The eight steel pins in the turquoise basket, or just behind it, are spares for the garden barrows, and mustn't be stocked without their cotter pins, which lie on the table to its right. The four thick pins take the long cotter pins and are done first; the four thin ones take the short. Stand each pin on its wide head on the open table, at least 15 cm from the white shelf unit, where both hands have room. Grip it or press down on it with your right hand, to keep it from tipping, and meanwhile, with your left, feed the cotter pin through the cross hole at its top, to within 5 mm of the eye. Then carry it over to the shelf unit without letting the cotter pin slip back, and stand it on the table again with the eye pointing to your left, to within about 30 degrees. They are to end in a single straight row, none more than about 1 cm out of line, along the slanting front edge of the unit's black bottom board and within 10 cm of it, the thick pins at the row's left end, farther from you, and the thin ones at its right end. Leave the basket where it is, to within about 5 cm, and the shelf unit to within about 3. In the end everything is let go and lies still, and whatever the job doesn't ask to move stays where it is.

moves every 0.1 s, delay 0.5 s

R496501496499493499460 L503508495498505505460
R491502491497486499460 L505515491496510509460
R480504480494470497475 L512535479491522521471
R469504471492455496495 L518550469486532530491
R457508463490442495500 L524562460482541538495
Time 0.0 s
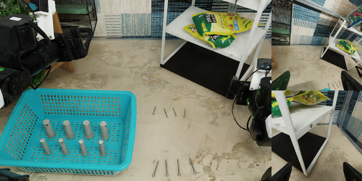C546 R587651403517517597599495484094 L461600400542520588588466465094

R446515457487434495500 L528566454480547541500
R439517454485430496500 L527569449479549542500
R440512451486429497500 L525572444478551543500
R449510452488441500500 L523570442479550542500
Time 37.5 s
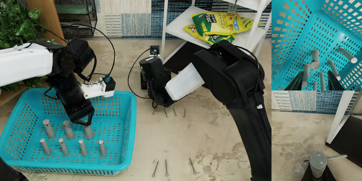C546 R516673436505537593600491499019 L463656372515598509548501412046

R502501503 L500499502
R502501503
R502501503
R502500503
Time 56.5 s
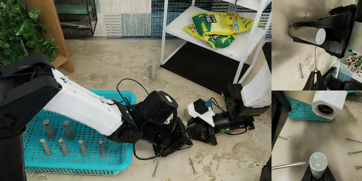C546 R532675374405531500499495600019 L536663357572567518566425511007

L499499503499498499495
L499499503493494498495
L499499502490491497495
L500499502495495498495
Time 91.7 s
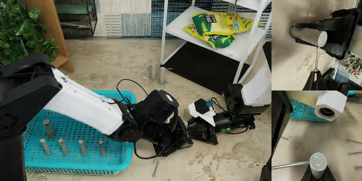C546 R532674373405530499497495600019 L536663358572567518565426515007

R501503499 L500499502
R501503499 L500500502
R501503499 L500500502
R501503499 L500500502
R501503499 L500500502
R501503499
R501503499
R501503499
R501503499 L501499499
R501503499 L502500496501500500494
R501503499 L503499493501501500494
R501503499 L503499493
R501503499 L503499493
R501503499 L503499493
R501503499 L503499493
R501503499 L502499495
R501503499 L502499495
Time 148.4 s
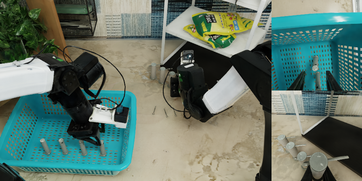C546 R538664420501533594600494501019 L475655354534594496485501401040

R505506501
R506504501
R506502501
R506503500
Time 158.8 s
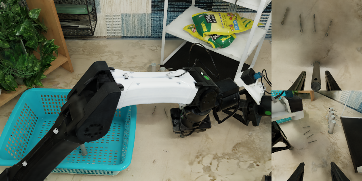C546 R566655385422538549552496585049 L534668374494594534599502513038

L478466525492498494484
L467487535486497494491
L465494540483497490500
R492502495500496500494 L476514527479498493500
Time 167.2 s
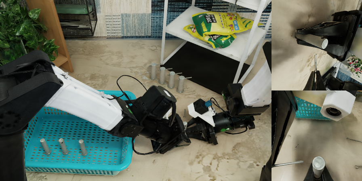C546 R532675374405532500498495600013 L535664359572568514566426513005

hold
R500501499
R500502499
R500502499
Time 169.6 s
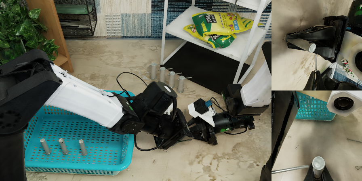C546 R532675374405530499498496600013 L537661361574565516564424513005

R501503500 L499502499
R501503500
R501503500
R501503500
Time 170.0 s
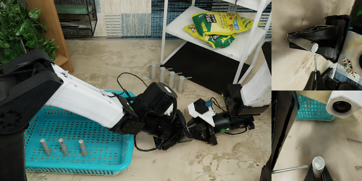C546 R532675374405530499498496600013 L537662361574566515564425514005

R501503500 L499501502496496500496
R501503500 L498501503492492499496
R501503500 L498500504496496499496
R501503500 L498500504503501500496
R501503500 L499499503508506502496
R501503500 L500499502512509503496
R501503500 L500499502505504501496
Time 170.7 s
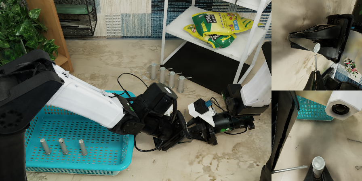C546 R532675374405530499498496600013 L537662361573566514565425514005

R501503500 L500499503498497499496
R501503500 L500499503491491497496
R501503500 L500499502487488496496
R501503500 L500499503494494498496
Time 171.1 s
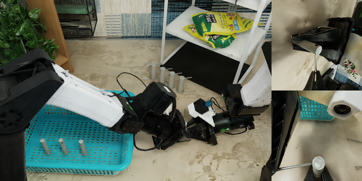C546 R532675374405530499498496600013 L536662362573567515565426513005

R501503500 L499500503502500500496
R501503500 L498500503508505502496
R501503500 L498500503512508503496
R501503500 L498500504505503502496
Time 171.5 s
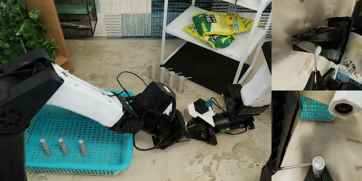C546 R532675374405530499498496600013 L536662362573567515565425515005

R501503500 L498500504498497500496
R501503500 L499499504496495499496
R501503500 L499499504497495499496
R501503500 L499499504498496499496
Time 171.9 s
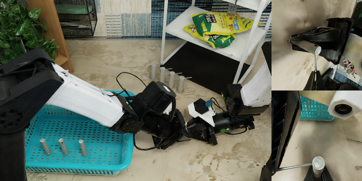C546 R532675374405530499498496600013 L536662362573566515565425513005

R501503500 L499500504498496500496
R501503500 L499500504499496500496
R501503500 L499500504499497500496
R501503500 L499500504
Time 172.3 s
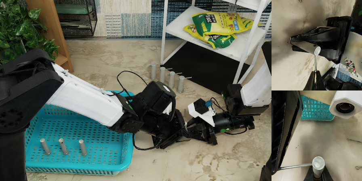C546 R532675374405530499498496600013 L536662362573567514566425510005

R501503500 L499500503
R501503500 L499500503
R501503500 L499500502
R501503500 L499500502
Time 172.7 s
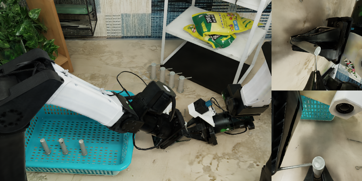C546 R532675374405530499498496600013 L536662362573566514565425512005

R501503500 L499500502
R501503500 L499500502
R501503500
R501503500
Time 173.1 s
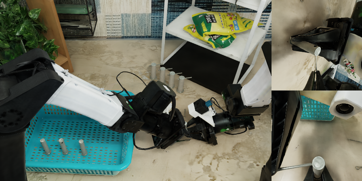C546 R532675374405530499498496600013 L536662362573566514565425514005

R501503500
R501503500
R501503500 L499501503503498501496
R501503500 L500502505505496501496
R501503500 L498502510505496501496
R502503500 L497502513504497501496
R502503500 L497501512
R502503500 L498501510
R502503500 L498501508
R502502500 L499501506
R502502500 L498501507
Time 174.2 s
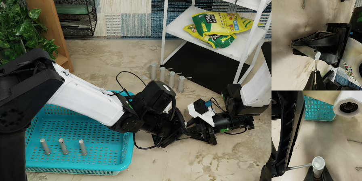C546 R532675374405530499497496600013 L536662364573566518565425514005

R502502500 L498501507
R501502499 L499501504
R501502499 L500501503
R501502499 L500501503
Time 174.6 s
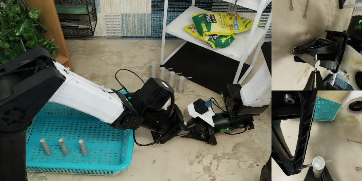C546 R532675374405530499497496600013 L535662368572566521565425515005

R501502499 L500501503
R501502499 L500501503
R501502499 L500501503
R501502499 L500501503
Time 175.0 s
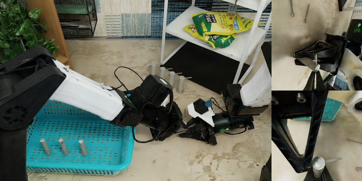C546 R532675374405530499497496600013 L534662370572566520565425514005

R501502499 L500501503
R501502499 L500501503
R501502499 L500501503
R501502499 L500500503
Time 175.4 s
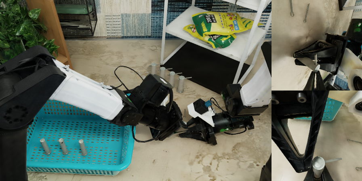C546 R532675374405530499497496600013 L534662370572567519565425514005

R501499499 L500500502501499500524
R500497499 L500500501501499500524
R500496499 L501500498500499499518
R501494499 L506496490500502498500
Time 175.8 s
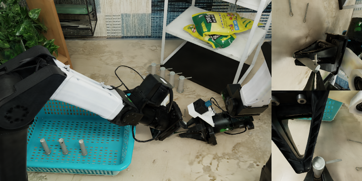C546 R532675374405530499497496600013 L535663370572567519565425513005

R501495499 L507496485499504498500
R501495499 L507496484498504498500
R500495499 L505494482498504497500
R500495499 L503492481498504497500
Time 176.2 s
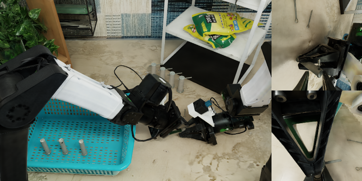C546 R532675374405530499497496600013 L533664373570567523566426514028

R501494499 L499487474497504498500
R500494500 L495483468497505498500
R500488500 L484473462495501501512
R499482500 L477463460493499504512
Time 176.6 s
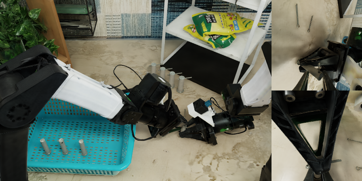C546 R532675374405531499497496600013 L533664374570567525566426514028

R499473505501504503490 L465452464491493510507
R498464511503508505490 L454450468488489515500
R500465522503518506490 L444455471485486520500
R501469532503527507490 L436461471483484522500
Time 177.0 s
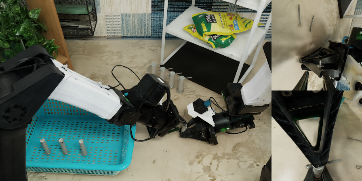C546 R533675373406533499498497600013 L531662373569568526567427515030

R503475543503535507490 L424480468481483525500
R504474553506539508490 L414495467480482527500
R503468560509540508490 L408507467480481528500
R503463562512541508490 L408510467481480527500
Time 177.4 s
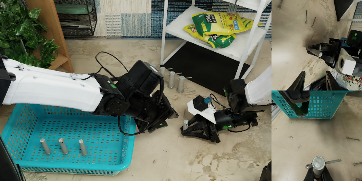C546 R534671373408538503503498600013 L521647369561574530570433524040

R502459561514541507490 L414518468482481525500
R504458559514541507490 L419525469483481524500
R507458558514542507490 L425536469483482523500
R509459556514543506490 L429543467483482523500
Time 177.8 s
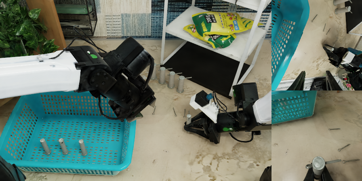C546 R538671378415543532537503593013 L502638367538587530576452544040

R509460556514543506490 L445535470486486518500
R509460557515544506490 L459525475489489514500
R510462558515543507490 L477514479492494508500
R511467554514542507490 L486508480493497505500
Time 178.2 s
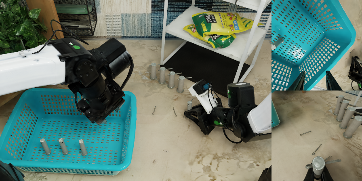C546 R540670390437545563571499571013 L478644366509596525572476565040

R510470543513535507490 L491505480494499503500
R507474533511528507490 L493504480494500503500
R503477521510517507490 L493504480494500503500
R498480515509509507490 L493504480494500503500
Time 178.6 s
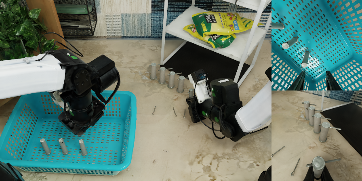C546 R543668401470545584593492537013 L461654363489598516564495577040

R494481512508503507490 L494502482494500502500
R489480512508500507490 L497500487496500501500
R486480512509498508490 L500498492
R485479512509498508490 L501498495
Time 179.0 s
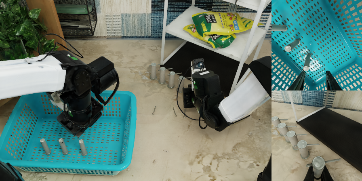C546 R547665411501540592599489504013 L460655363487598515562496578040

R486480511509497508490 L501499497
R488482509508498507490
R492485507507498505490
R494490505505498504490
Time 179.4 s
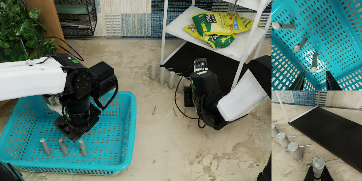C546 R550665411508540591599487496013 L458656360483598511562501579040

R496497503503498502490
R498503502
R500513501
R501519502
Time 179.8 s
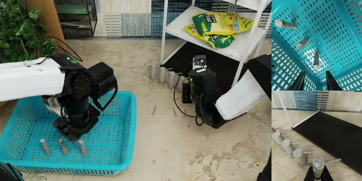C546 R547662413506536593600492497013 L458656358484598510562502579040

R502525502
R503525502
R504521502
R504517503
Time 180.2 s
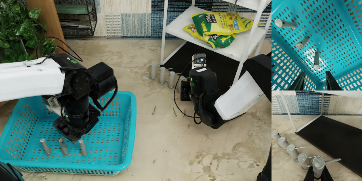C546 R546661414504533594600495498013 L458656358484598510562502579040

R504512502
R504509502
R505505502
R505503502
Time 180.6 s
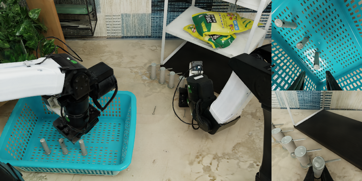C546 R545670415503534594600494499013 L458656358484598510562502579040

R505502501
R505502500
R505502500
R505503500
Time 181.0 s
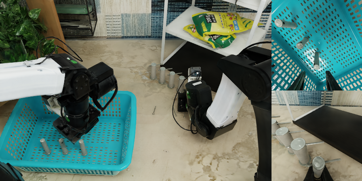C546 R544675415502534594600495499013 L458656358484598510562502579040

R506504499
R505504499
R505504499
R504503499
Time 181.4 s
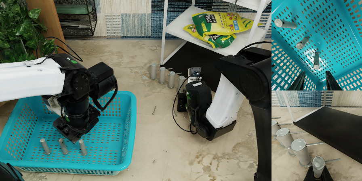C546 R544674415502532595600496499013 L458656358484598510562502579040

R502502499
R501502499
R501502498
R501502499
R501502499
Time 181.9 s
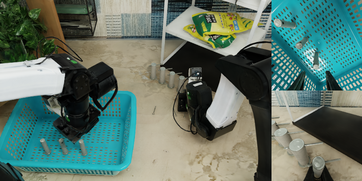C546 R545675416503532595600495499013 L458656359485598510562501579040

R501502499
R501502499
R501502499
R501502499
R501502499
R501502499
R501502499
hold
hold
R501501499
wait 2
R501500499499501500526 L501502500500497500500
R501500499499501500526 L501505499500494500500
R501499499499501500520 L502512498500490500500
R500496500 L502519497499486500500
R499494500 L503523498499487500495
R499492500 L503524500500489499495
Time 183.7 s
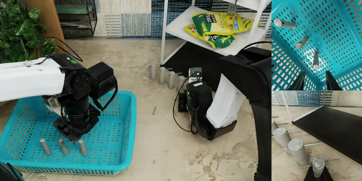C546 R545675416503533595600495499017 L458656359485598510562501579040

R499487492 L504521501501493498500
R498483485 L505518502501495498500
R497477477501500502500 L505513502501497498500
R493473472500499502500 L505509502
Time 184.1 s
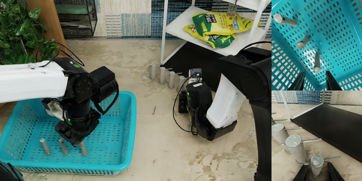C546 R546676415504535594600493499038 L458660357482598508554503584039

R484478471487497501484 L504506501
R479486473474496499484 L503504501
R473497474457494497491 L502503500
R468510471444491494500 L501503499
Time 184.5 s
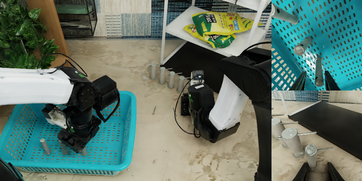C546 R548676411505536593600492498038 L458666357482598508551502586036

R470525461435489491500 L500502499
R472532451429488489500 L500502498
R480537449438490490500 L500502498
R489537449449492492500
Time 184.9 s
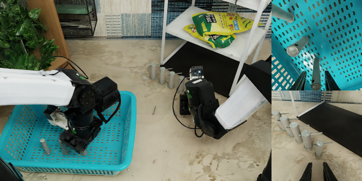C546 R542664406501547588600494502022 L459667358483598509550501586036

R500532453464496494500 L501501499499499500465
R504522464478498496500 L501500499499500500465
R501509479488499499500 L501500500500500500486
R497501490494500501500 L501500500500500500488
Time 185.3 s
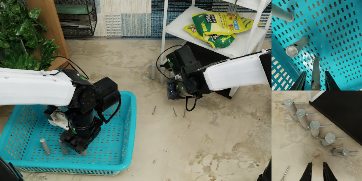C546 R532665406496578562599494512022 L458667358483598509550501587036

R496499494496500501500 L501499500500500500488
R496499495 L501499500500500500488
R496498496 L501492500
R496498497 L501485500
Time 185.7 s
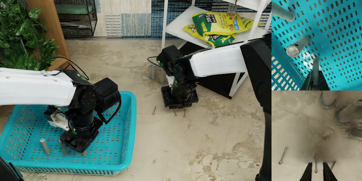C546 R531674395499595532598494519022 L458668358483598508549501587013

R496498498 L500480500
R496498499 L500477501
R497499499 L499481501
R498500499 L498485500
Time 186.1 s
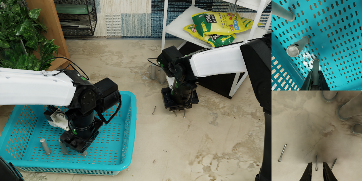C546 R531674394499595530598495519022 L458668357483598508549501587013

L498488500
L499489501
L500490502
L500490502
